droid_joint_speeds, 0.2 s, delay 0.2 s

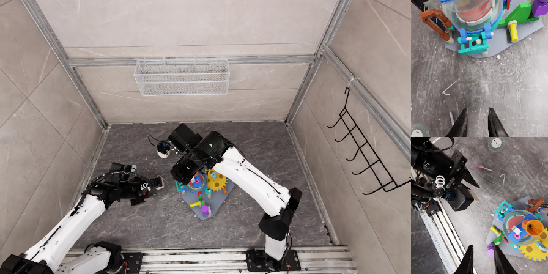R joints 53 105 121 -79 -9 -2, 222 45 295, 12 47 -87, 85 -50 -15, 24. L joints -14 63 43 -41 24 61, 238 170 136, 33 -52 -79, -94 -22 -25, 22. Camera -104 -50 896, 64 0 -77, -2 -100 -1

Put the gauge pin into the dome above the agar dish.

[0.00, -0.01, -0.01, 0.01, 0.00, 0.01, 0.74, 0.26, 1.06, 0.75, -0.26, -0.63, -0.40, 0.76]
